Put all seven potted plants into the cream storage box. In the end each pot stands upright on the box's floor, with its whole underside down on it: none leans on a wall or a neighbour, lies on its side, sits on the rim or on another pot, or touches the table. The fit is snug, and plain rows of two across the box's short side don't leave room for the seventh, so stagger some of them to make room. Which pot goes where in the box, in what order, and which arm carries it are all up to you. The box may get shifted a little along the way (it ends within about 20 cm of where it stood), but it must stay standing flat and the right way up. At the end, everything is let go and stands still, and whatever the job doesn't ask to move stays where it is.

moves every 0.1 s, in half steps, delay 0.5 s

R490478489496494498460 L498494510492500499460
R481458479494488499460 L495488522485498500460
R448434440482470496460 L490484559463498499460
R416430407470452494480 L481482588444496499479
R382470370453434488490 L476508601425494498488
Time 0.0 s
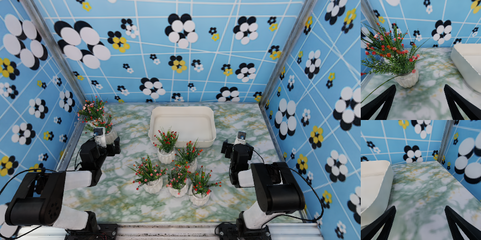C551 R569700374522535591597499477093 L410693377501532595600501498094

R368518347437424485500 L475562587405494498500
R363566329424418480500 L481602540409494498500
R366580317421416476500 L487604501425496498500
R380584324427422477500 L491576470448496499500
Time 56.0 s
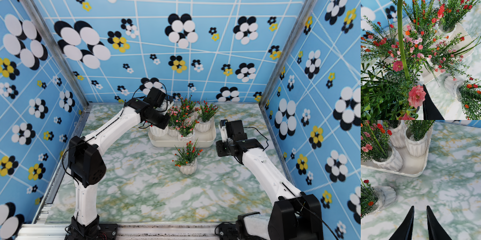C551 R547686359489584553598501519024 L480676388529586542584499445012

hold
L501514503
L500528504
L499552502
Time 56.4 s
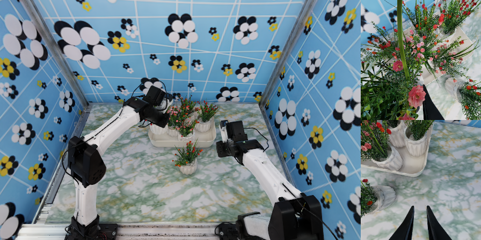C551 R547686359489584553598501519024 L480675389529585544584500446012

L496570498
L495578496
L498572499
L501572503
L503570503506500496490
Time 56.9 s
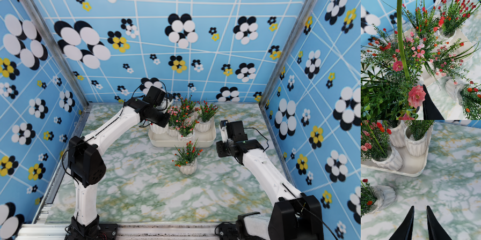C551 R547686359489584553598501519024 L480678390529584545584500446012

L504566506506500496490
L502564505
L504548506
L503542503
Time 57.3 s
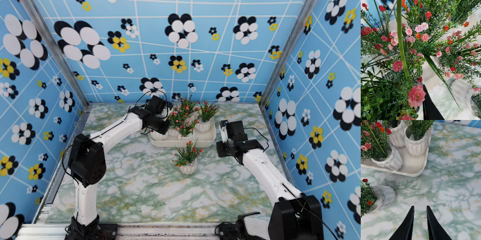C551 R547686359489584553598501519023 L479692389528586542584500446012

L500534500
L496530494
L494528493
L495526491
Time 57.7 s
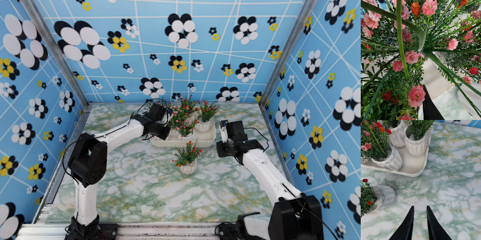C551 R547686359489584553598501519023 L480699389529584545584500446012

L495526491
L495526491
L496522494
L498516495
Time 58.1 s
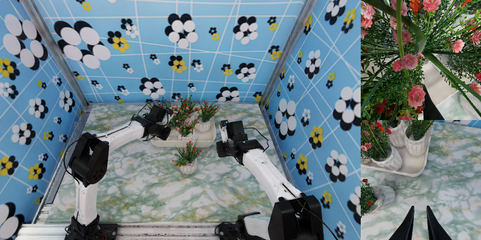C551 R547686359489584553598501519023 L480700390530583546584500446012

L497510497
L499504497
hold
hold
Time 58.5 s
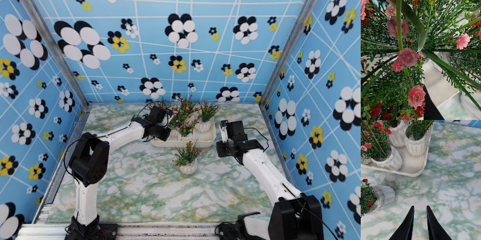C551 R547686359489584553598501519023 L480702390529584546584500446012

L501500498498502499514
L501500498498502499513
L501500498498502499511
L501504494
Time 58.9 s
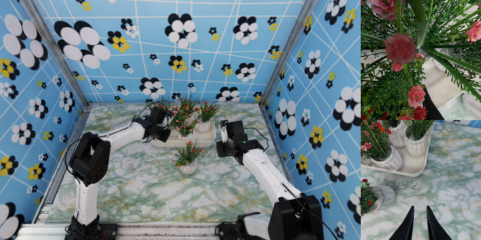C551 R547686359489584553598501519023 L480704390529584545584500446012

L499504493
L499504493
R486500498498496499510 L499480493
R470500498498492499510 L499456493
R420500498498476499506 L497406497
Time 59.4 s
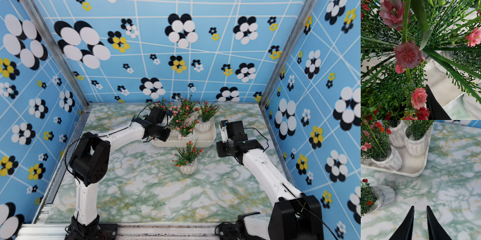C551 R547686359489584553598501519023 L480703390529584546584500446023

R377500497500462500500 L496362498500500500500
R348516499501454503500 L466368494503492497500
R343528506505456504500 L431392483505486498500
R376532514507466505500 L378444475505476498500
R410530517508476506500 L348478480508468497500
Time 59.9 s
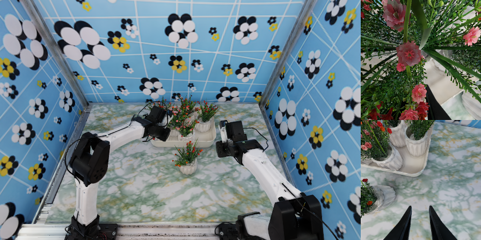C551 R544687359488585552597500522033 L480700390529585545584500446023

R448508519510490507500 L334498487513462495500
R469498515508494508500 L335494498521462492500
R480496506505496504500 L353494508526464490500
R483498504 L368500512528466490500
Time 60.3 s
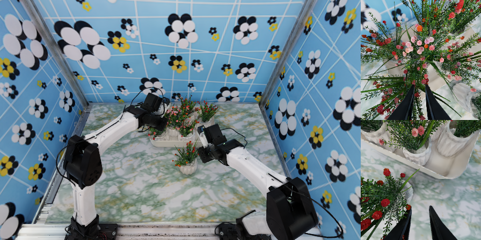C551 R521695356477587544588500547033 L473681391529582550587500450023

R485500500 L410502516526476491500
R485500500 L446502514520486494500
R487500499 L481488514518494495500
R491498500 L497478512515498496500
